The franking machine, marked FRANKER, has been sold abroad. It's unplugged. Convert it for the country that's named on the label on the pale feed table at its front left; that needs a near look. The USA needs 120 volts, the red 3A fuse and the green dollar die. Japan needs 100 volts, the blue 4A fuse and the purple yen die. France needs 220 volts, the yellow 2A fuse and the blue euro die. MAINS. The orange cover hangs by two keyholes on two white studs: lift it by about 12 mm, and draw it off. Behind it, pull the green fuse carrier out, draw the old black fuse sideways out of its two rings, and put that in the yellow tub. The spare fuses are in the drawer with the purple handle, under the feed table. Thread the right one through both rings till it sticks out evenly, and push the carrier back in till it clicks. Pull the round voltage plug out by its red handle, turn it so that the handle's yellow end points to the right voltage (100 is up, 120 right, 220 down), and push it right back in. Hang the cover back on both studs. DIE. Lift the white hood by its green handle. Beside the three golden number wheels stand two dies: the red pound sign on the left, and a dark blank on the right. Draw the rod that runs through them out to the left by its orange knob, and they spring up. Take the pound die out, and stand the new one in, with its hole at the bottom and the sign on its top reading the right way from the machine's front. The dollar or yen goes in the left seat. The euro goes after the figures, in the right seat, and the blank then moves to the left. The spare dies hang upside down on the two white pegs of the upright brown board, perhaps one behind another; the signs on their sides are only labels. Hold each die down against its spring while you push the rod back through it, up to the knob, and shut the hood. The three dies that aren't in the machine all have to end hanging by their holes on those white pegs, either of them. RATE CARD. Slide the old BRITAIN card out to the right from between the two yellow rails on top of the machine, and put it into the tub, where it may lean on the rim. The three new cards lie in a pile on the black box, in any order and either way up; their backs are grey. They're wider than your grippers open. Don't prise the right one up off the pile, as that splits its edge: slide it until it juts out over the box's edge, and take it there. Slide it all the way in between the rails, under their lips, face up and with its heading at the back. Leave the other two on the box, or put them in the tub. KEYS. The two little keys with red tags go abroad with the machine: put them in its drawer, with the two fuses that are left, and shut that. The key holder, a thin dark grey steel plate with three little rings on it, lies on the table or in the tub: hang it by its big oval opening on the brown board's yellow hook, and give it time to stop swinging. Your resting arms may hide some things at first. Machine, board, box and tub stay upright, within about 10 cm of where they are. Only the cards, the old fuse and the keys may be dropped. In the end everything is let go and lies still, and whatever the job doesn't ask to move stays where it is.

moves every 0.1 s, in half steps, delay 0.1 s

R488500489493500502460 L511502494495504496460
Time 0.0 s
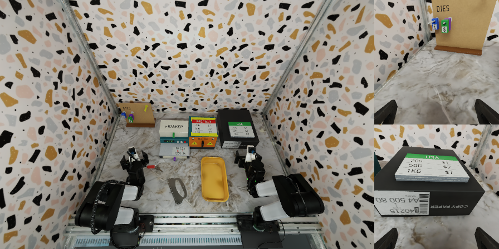C551 R589705363510528596599493492095 L427702356459523588591506541095

R476502479488498505460 L522504490492508491460
R456500462477496511460 L540504479486514483460
R445506447466498515480 L558508473480520474479
R457518452464500514490 L552516477480518477489
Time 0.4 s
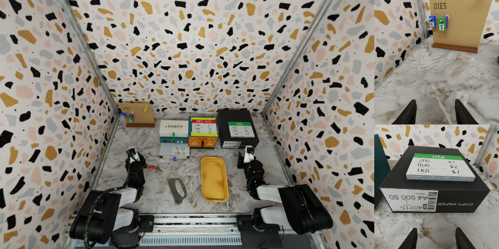C551 R584703359505531595600495496042 L429701354463527589593502537042

R458528450457502513500 L555526474473518476500
R459540443448504513500 L559530472467518474500
R461530450457504510500 L552518477474514478500
R459518446458504511500 L555510474473514476500
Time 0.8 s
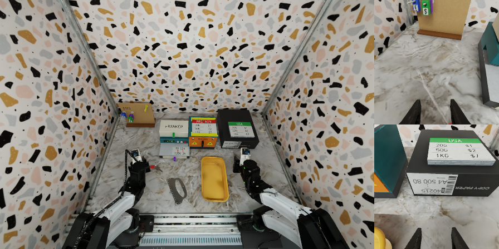C551 R574703352499547588600502501037 L438703350476540589596495528036

R459520440455506512500 L559518469469514475500
R465514448462504510500 L551512472472512478500
R464510444463506512500 L556508469470510477500
R460510439460506513500 L560512465466510475500
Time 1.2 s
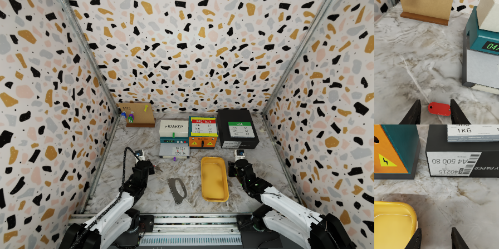C551 R566705344493563578600508502037 L446704346487553584597488522036

R464504450467504511500 L550506470472508481500
R469510460471506509500 L553506467469504481500
R472524462471506509500 L561510460463504478500
R473536473475504507500 L576510455456504477500
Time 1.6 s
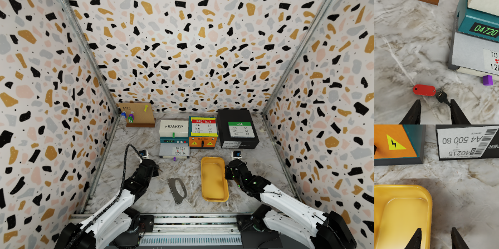C551 R560706338490573567599513501037 L455706341497566575596481520036

R474536488483502507500 L577510451453502478500
R480538504492502506500 L576512447449498482500
R480540514499502507500 L574514443447496485500
R484528512502500507500 L573514441445492490500
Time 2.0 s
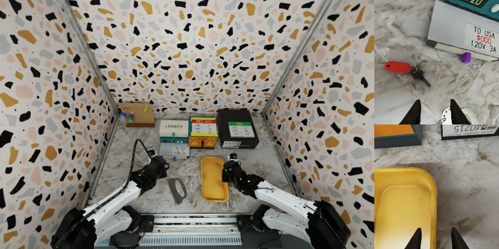C551 R557713335490579560599513498037 L468707336507581559595476521036

R489514506502500507500 L571514440444490491500
R491498508505500507500 L570514439444486497500
R493496505 L569514436443484501500
L543508450459486504500
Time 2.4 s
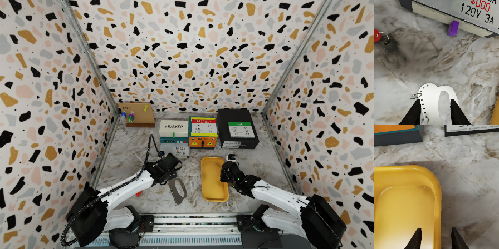C551 R555716337489579560599515499037 L482708330510593536593479528036

L535508451462486507500
L526506451465486509500
L535506454464488511500
L522504463472490510500
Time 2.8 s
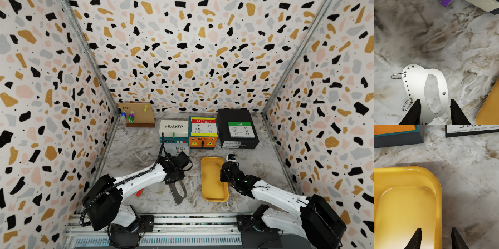C551 R555716337488579561599516499037 L490710325508598520592485536036

L512502465477490511500
L506500466478492513500
L511500467478492513500
L508500470480494511500
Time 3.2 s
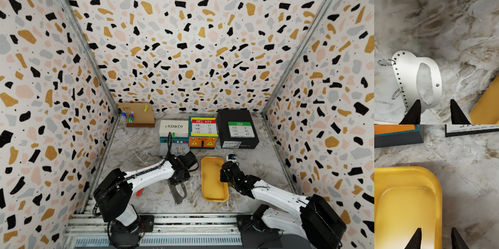C551 R555716337488579561599516498037 L495710323505599511591491541036

L502500470482494511500
L499500470482494511500
L501500472482496511500
L502500473484496512500
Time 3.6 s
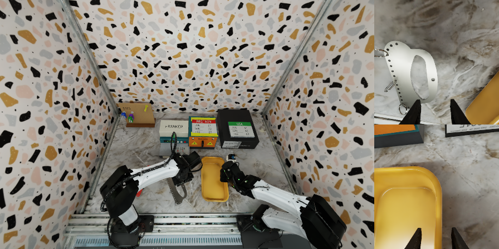C551 R555716337488579561599516498037 L498711321503600506590494543036

L498498475485496511500
L491498476488498511500
L486498480491498511500
L486498483492498509500
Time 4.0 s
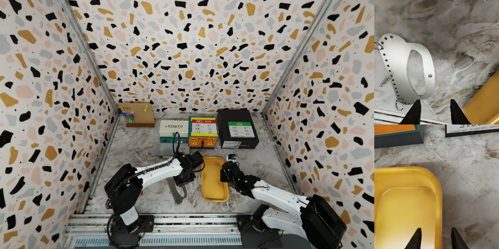C551 R555716337488578561599516498037 L500711320502600502589497545036

L486498483492500509500
L488498484492500509500
L488498487493500508500
L491498489495500506500
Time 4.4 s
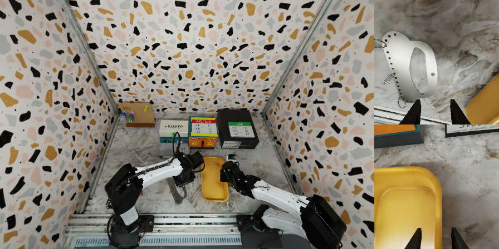C551 R555716337488578561599516498037 L500711319501600501589499545036

L492500493
L495500496
hold
hold
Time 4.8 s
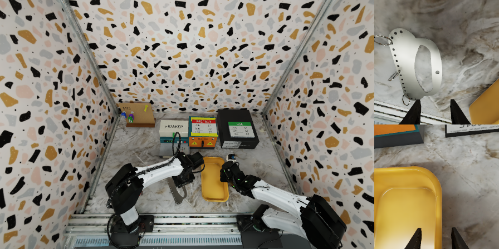C551 R555716337488578561599516498037 L499711318498600499589502545036

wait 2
R500500500498500499495
R500500500498500499495
R500500500498500499494
R500500500500500500494
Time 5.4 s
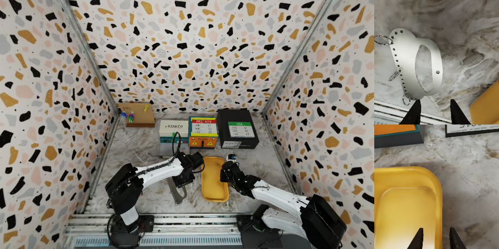C551 R555716337488578561599516498032 L498711318498600498589502545036

R500500500500500500494
R500500500500500500494
R500500500498500499494
R500500500500500500494
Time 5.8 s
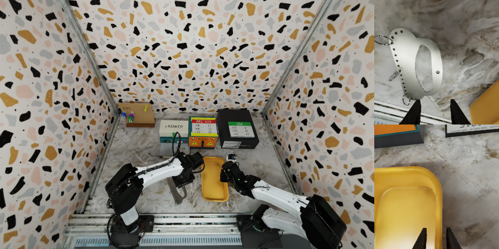C551 R555716337488579561599516498023 L498711318498600498589502545036

R500500500500500500494
R500500500500500500494
R500500500500500500494
R500500500500500500494
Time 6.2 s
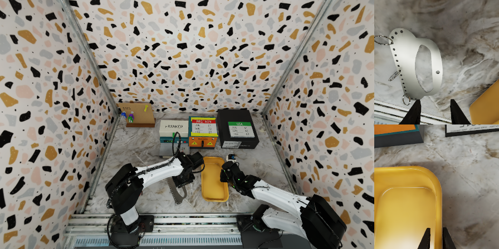C551 R555716336488579561599516498015 L498711318498600498589502545036

R500500500500500500495
R500500500500500500495
R500500500500500500495
hold
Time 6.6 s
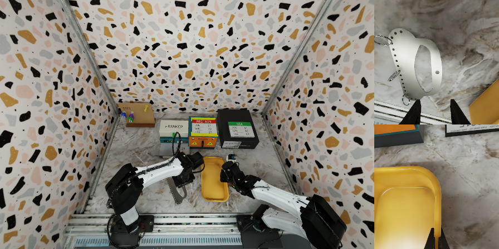C551 R555716336488579561599516498005 L499711318498600499589502545036

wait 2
R500500494500500500507
R499500489
R500500476
R502500464
R507500461
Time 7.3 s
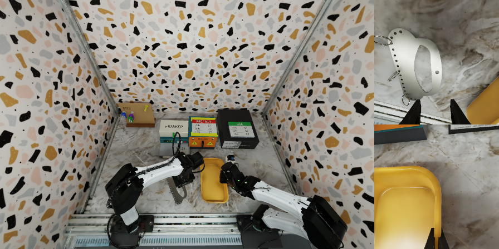C551 R554716334487579560599516501005 L499711318498600499589502545036

R511500467500508500500
R514500475501510498500
R513502485501510498500
R513502488501508498500
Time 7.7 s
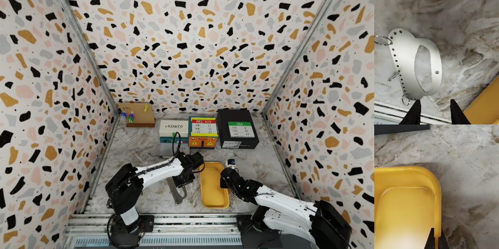C551 R553716328486579559599517501005 L499711318498600499589502545036

R512500489503508500500
R512500486503506500500
R512502484503506500500
R512502486503506497500
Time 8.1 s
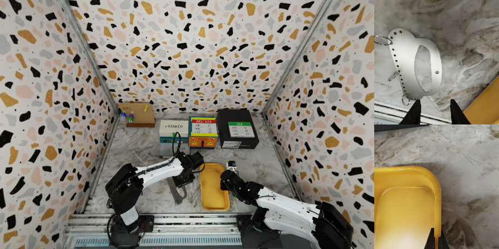C551 R554716326486580559599517501005 L499711318498600499589502545036

R509500492503508497500
R511500499503508497500
R511500502503506500500
R511500502501506498500
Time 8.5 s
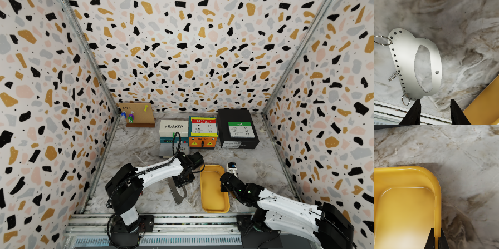C551 R553716324486579559599517500005 L499711318498600499589502545036

R511500502503506497500
R510500504501506498500
R510500504
R506500502
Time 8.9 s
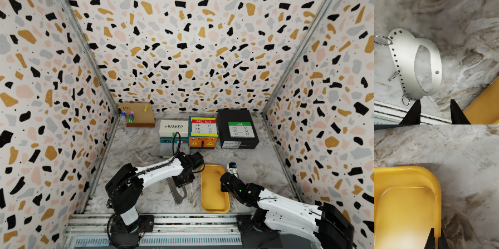C551 R554716324487579559599517499005 L499711318498600499589502545036

hold
hold
hold
hold
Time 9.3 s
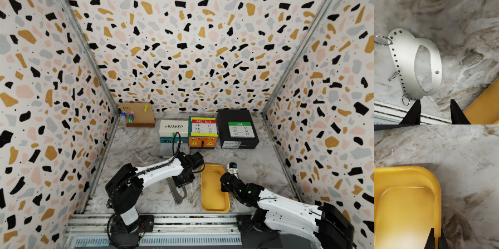C551 R555716324488579560599516498005 L499711318498600499589502545036

hold
R500500500502498501526 L500512500
R500500500502498501526 L502524501
R500500500500498500516 L502550501
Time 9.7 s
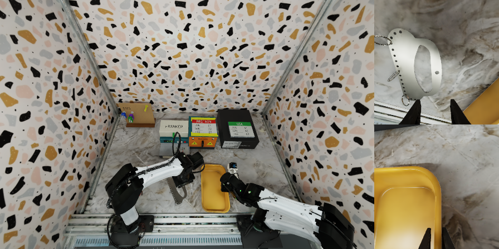C551 R555716324488579560599517498022 L499711318498600499589502545036

L503570505
L505572507
L509562511
L514544512505500494500
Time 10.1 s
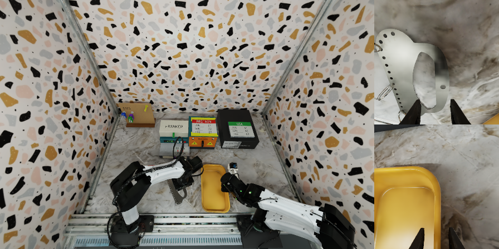C551 R555716324488579560599517498030 L497721317496600497589505545036

L514534512505500494500
R500488497 L511522509504500495500
R500472494 L508512507
R502460491 L506512505
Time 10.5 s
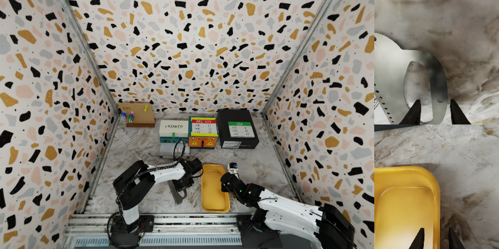C551 R555716324488579560599516498030 L498725317497600498589503545036

R502452491 L505510507
R502456491 L505512507
R505468488 L505512507
R505474488 L506512505
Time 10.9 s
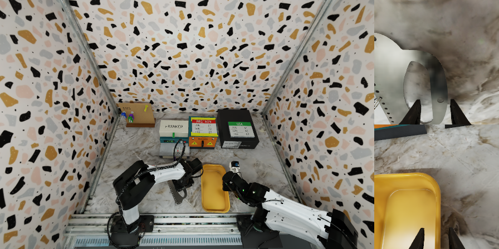C551 R555710324487578561598518498030 L498725317497600498589503545036

R505474488 L506510505
R502472491 L505512507
R501470490 L505512507
R499474492 L505510507
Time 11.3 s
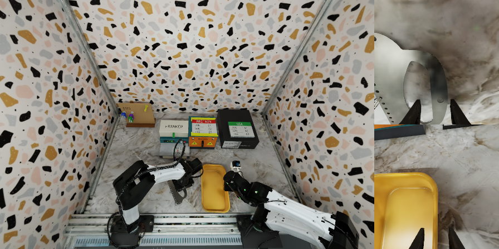C551 R557707323488579560599516498030 L498725317497600498589503545036

R498478493 L506510505
R498484496 L506512505
R497486497 L505512507
R497486497 L505512507
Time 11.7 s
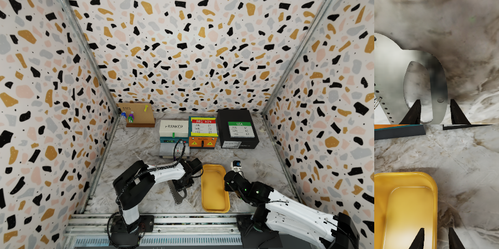C551 R557706322488580559599515499030 L498725317497600498589503545036

R496484499 L505512507
R497486500 L506512505
R500490500 L505510507
L505510507
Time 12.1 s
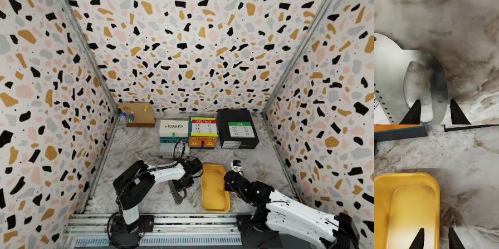C551 R556705322488579560599517499030 L498725317497600498589503545036

L505512507
L506512505
L506510505
L506512505
